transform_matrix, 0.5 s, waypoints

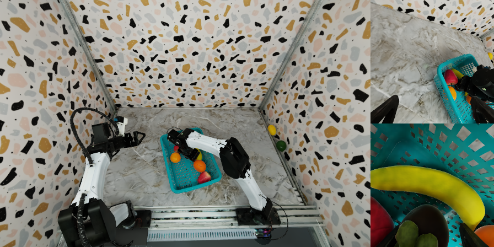R 323 7 34, 21 -19 -96, -61 -79 2, 73. L 328 283 220, 68 -49 -54, -21 -84 49, 93. Camera -125 59 857, 64 -3 -76, -2 -100 2
right matrix: 0.764 -0.610 0.213 0.323 -0.580 -0.792 -0.190 0.007 0.285 0.022 -0.958 0.034; gripper: 0.073
left matrix: 0.697 -0.211 0.685 0.328 0.224 -0.844 -0.488 0.283 0.681 0.494 -0.541 0.220; gripper: 0.093

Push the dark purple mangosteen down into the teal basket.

right matrix: 0.762 -0.615 0.203 0.322 -0.584 -0.788 -0.195 0.006 0.280 0.030 -0.960 0.044; gripper: 0.091
left gripper: 0.094
